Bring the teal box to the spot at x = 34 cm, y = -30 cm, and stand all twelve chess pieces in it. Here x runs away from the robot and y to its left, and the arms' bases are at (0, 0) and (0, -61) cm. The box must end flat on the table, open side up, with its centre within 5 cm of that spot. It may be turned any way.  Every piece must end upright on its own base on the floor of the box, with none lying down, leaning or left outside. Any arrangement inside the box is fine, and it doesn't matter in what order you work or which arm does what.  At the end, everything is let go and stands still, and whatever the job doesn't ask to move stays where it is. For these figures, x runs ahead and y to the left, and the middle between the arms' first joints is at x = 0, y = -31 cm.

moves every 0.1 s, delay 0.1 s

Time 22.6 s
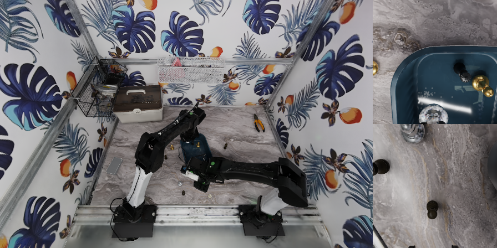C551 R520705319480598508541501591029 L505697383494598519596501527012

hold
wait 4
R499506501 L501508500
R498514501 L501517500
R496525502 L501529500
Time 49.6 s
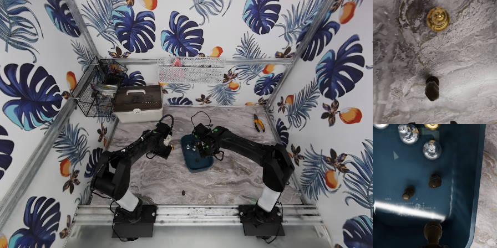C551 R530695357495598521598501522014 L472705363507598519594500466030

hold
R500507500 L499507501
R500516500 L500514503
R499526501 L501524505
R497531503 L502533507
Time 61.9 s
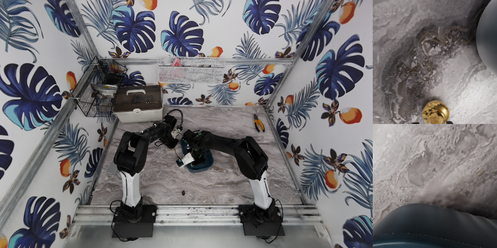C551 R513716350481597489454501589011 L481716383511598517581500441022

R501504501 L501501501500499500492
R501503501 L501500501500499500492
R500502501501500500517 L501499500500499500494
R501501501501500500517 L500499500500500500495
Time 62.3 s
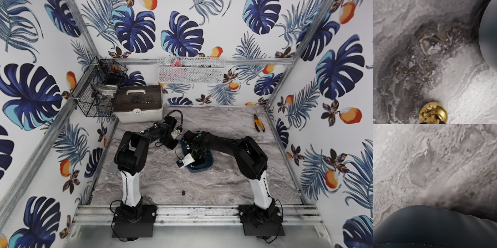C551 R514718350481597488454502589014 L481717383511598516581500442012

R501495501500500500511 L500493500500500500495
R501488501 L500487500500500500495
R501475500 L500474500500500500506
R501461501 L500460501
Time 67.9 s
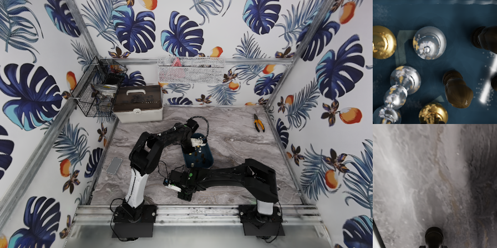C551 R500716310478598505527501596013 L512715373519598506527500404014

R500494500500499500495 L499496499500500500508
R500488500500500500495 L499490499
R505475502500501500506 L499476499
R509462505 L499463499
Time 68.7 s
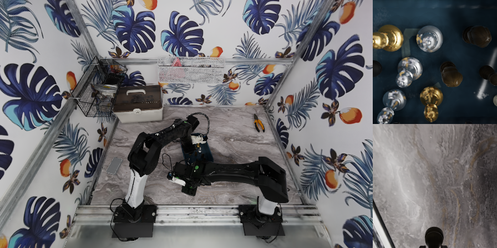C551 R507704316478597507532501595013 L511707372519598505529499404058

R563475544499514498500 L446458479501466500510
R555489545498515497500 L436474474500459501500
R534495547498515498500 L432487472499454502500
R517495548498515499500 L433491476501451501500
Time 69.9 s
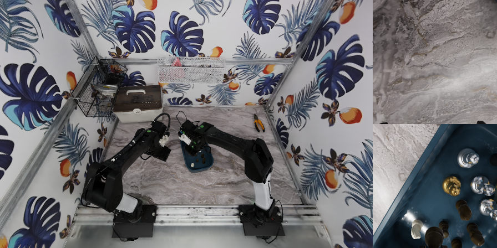C551 R511698361483597515570501571013 L469695355508599515593498464072

R501494499500504500500 L495492502504497501500
R500494499 L495492502504498501500
R500494499 L496493502503498501500
R500494499 L497496501
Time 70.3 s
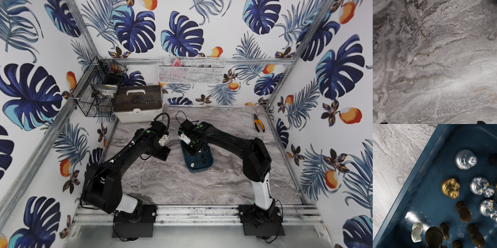C551 R511698362484598515573502568013 L469694355507598518594499467072

R499494499 L498499500
R499494500
R498494500
R499495501
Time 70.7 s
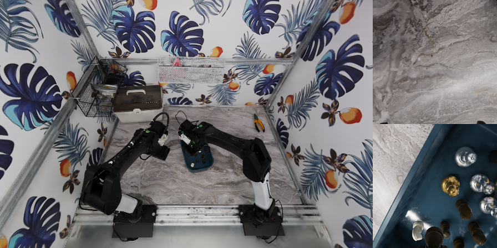C551 R511698361485598515574501567013 L468694356506598519595500468072

R499496501
R500496501
R500496501
R500497500
R500497500
R500497500
R500497500
R500497500
R500497500
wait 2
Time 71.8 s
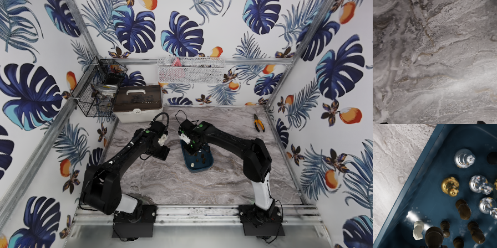C551 R511697362484598515574501567013 L468694356506598518595500468072

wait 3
R500510500
R500519500
R500530500
R500538500
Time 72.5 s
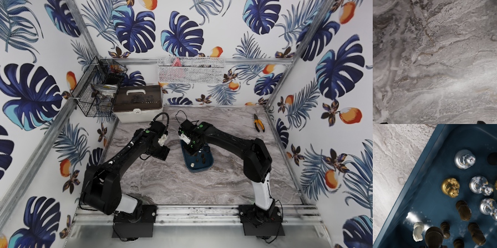C551 R511699361484598515574501567013 L468694355506598518595500468072

R498540502
R496541504
R496538504
R497536503
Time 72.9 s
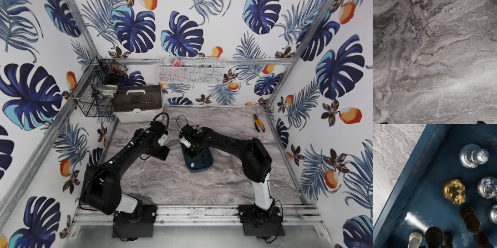C551 R511705361484597516574501567013 L468694355506598518595500468072

R498531502
R500528501
R502525499498500497500
R503525498497500497500
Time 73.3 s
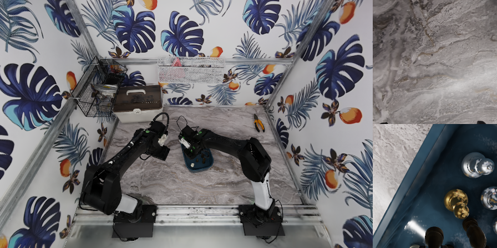C551 R510708362481597518574502567013 L468694355506598518595500468072

R504525497497500496500
R504525497497500496500
R504523497497500496500
R502516498
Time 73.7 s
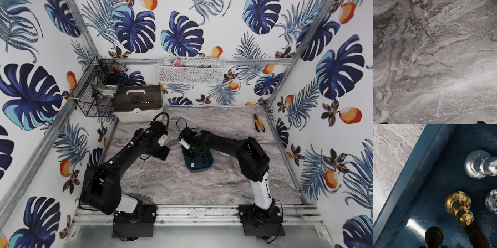C551 R510713362483597516574501567013 L468694355506598518595500468072

R500506500
R499501501
R499501501501500501514
R500501500500500500513
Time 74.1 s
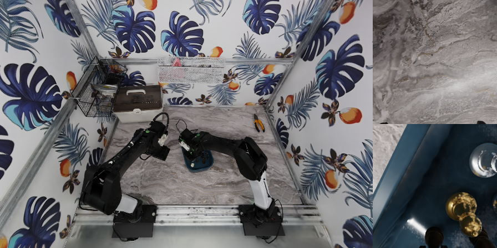C551 R511715362484598516574501567015 L468694355506598518595500468072

R501495500500500500508
R500487500
R500474500
R500460500
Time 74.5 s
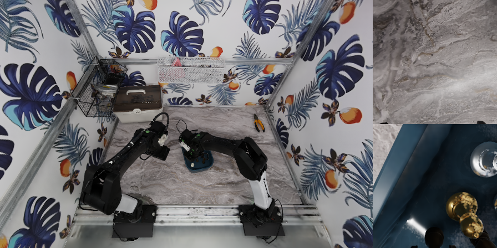C551 R511716361485598515574501567025 L468694355506598518595500468072

R503447501501501501528
R509441499501501501528
R526441495501504501533
R540443493501507501519
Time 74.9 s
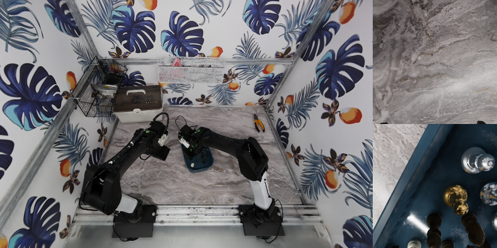C551 R511706361485598515574501567057 L468694355506598518595500468072

R556456492501511501510
R569472491500513500500
R577485489499515499500
R578490489500516500500
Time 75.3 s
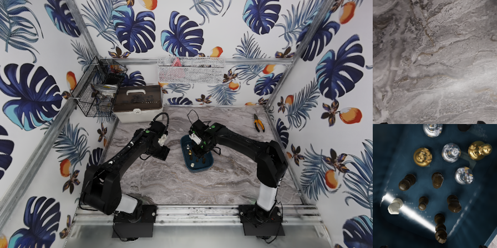C551 R524696360485597517579501562071 L468694355506598518595500468072

R574489491501516501500
R570487493503515502500
R560487496504512502500
R554489495503510502500
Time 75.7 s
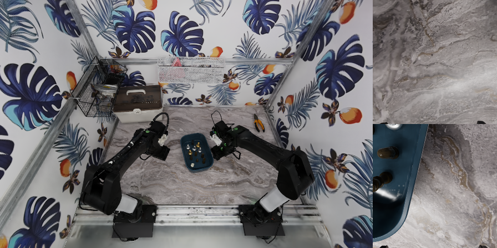C551 R553696356491598517590500543071 L468694355506598518595500468072

R539490496503506502500
R528492496502503502500
R514492497
R506493498
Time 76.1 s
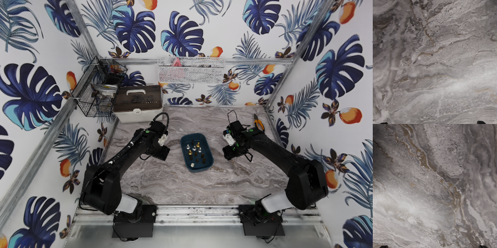C551 R566695356494598519594500535071 L468694355506598518595500468072

R501492498
R500493497
R501492497
R501492497
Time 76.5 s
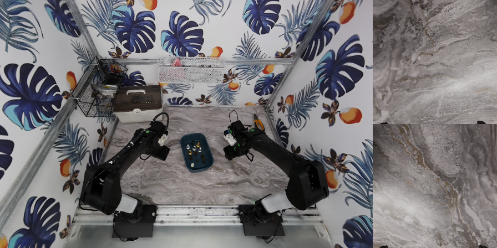C551 R567695356494598519594499535071 L468694355506598518595500468072

R501493498
R501496498
R500499497
R500500498
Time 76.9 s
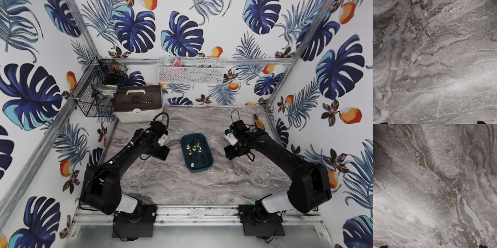C551 R567693356491597521593501536071 L468694355506598518595500468072

hold
hold
hold
hold
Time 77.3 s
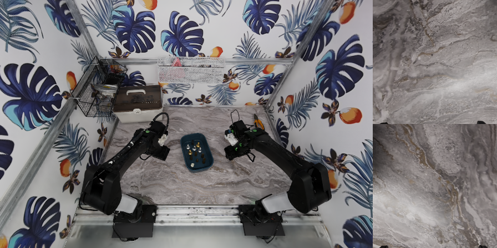C551 R567693355491598520593501536071 L468694355506598518595500468072

hold
hold
hold
hold
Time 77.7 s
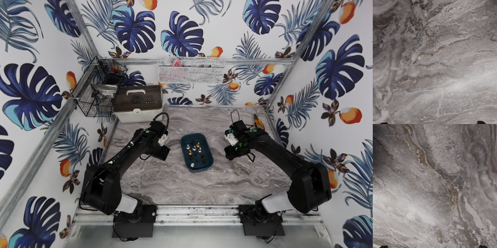C551 R567693355491598520593501536071 L468694355506598518595500468072

hold
hold
hold
hold
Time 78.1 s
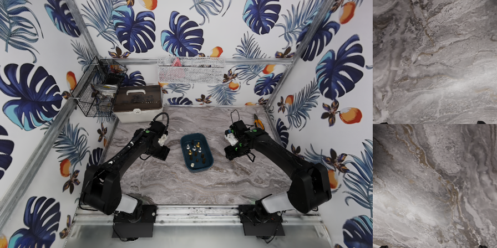C551 R567693355491598520593501536071 L468694355506598518595500468072

hold
hold
hold
hold
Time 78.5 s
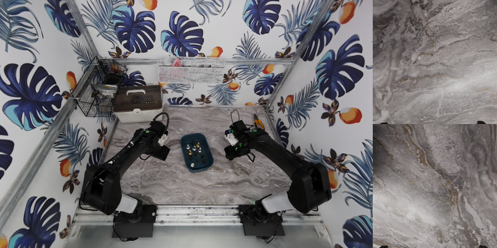C551 R567693355491598520593501536071 L468694355506598518595500468072

done
